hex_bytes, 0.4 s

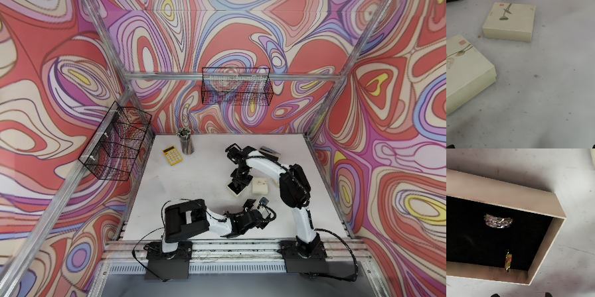R 91 833 403, -9 98 -19, 84 -3 -54, 31. L 196 833 286, 65 47 59, 67 1 -74, 91. Camera 907, 0 78 63, 100 0 0

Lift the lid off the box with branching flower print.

85C89E80A76B890487906800800800800800800000
